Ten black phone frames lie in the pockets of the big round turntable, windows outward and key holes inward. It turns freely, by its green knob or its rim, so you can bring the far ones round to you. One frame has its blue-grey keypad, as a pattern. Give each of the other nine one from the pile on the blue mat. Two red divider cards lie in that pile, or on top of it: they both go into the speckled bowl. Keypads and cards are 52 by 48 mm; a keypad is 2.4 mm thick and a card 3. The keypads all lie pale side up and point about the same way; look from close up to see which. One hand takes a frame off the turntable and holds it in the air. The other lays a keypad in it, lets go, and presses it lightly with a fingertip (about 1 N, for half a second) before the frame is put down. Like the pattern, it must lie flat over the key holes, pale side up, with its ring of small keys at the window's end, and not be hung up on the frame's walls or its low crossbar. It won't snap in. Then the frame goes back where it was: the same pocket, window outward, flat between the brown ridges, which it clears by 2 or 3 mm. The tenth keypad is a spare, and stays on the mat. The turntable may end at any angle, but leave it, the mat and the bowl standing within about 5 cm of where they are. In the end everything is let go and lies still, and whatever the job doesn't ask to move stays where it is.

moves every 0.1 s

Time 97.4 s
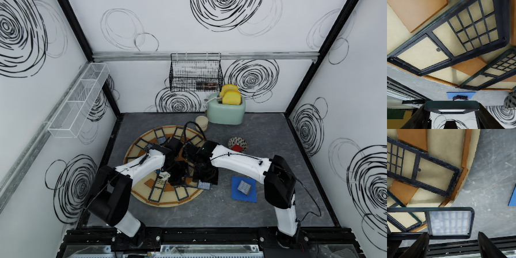C550 R514698333502600498599498486063 L492701337547588493515500599054

R521495496
R521492498502500503500
R513488501503500505500
R504491502504500506500
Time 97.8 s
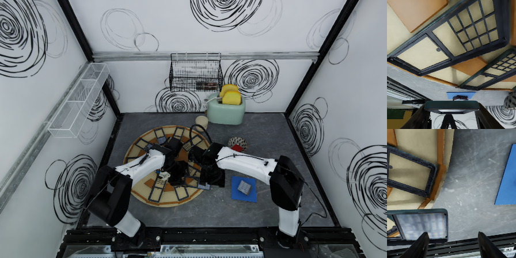C550 R522700331505600496599495487063 L492701337547588493515500599054

R499495504503500506500
R497497504503500505500
R496497504503500505500
R496497504503501505500
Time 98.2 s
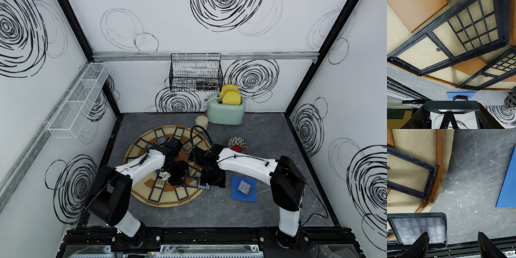C550 R522702332504600497599496487063 L492701337547588493515500599054

R497497503502501504500
R497498503502501504500
R498500503502501503500
R498499502502501503500
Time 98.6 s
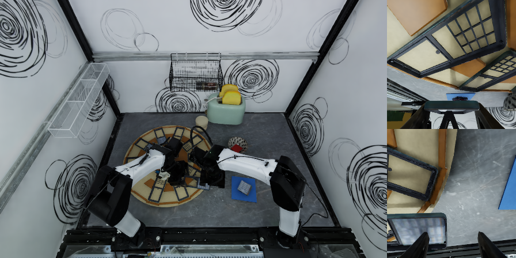C550 R521703332503600498599497487063 L492702337546589494515499599054

R499498502502501503500 L502499499
R500497502 L502498499
R500497502 L502498499
R500497502 L502498499
